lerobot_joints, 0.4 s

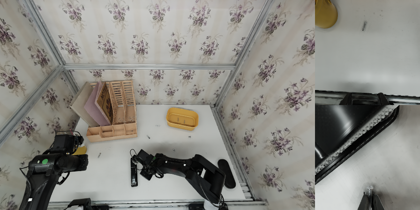R joints 56 108 62 -27 -2 -2, 201 21 14, 14 26 -96, 86 -51 -1, 3. L joints 4 56 64 -79 0 0, 181 314 211, 33 3 -94, 7 -100 -1, 28. Camera -63 -26 883, 68 -3 -73, -2 -100 2
{"right_j1.pos": 55.8, "right_j2.pos": 108.2, "right_j3.pos": 61.5, "right_j4.pos": -27.4, "right_j5.pos": -2.1, "right_j6.pos": -1.7, "right_grip.pos": 4, "left_j1.pos": 3.6, "left_j2.pos": 55.5, "left_j3.pos": 63.5, "left_j4.pos": -78.9, "left_j5.pos": 0.5, "left_j6.pos": 0.2, "left_grip.pos": 32}

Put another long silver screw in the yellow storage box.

{"right_j1.pos": 55.8, "right_j2.pos": 104.2, "right_j3.pos": 64.5, "right_j4.pos": -35.2, "right_j5.pos": -1.6, "right_j6.pos": -1.9, "right_grip.pos": 0, "left_j1.pos": 3.6, "left_j2.pos": 55.5, "left_j3.pos": 63.5, "left_j4.pos": -78.9, "left_j5.pos": 0.5, "left_j6.pos": 0.2, "left_grip.pos": 31}
